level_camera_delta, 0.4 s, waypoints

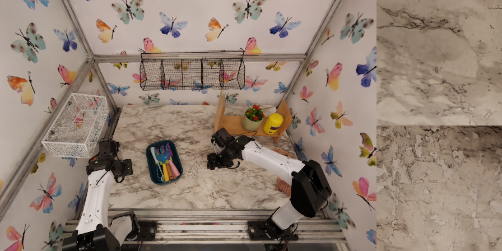R 119 778 365, -32 94 9, 93 30 23, 60. L -303 753 335, -9 92 37, 97 0 23, 59. Camera 894, 0 79 62, 100 1 0

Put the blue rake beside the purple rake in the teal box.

R493481508507500506499 L500500500500500500501
